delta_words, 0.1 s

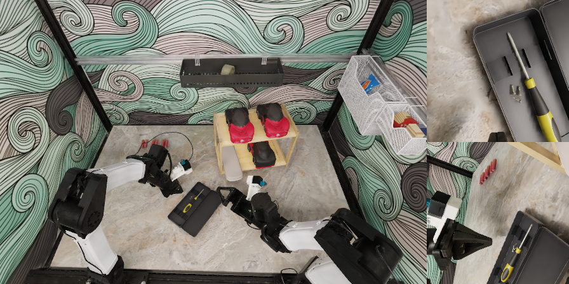R 22 740 396, -65 29 70, 49 87 9, 94. L -163 808 454, 48 87 8, 51 -21 -83, 0. Camera 859, -3 75 66, 100 4 0

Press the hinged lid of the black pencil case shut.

R left 13 down 23 near 34 tipnear 11 ccw 2 tipleft 9 open 1 L right 2 down 13 near 6 tipnear 3 cw 1
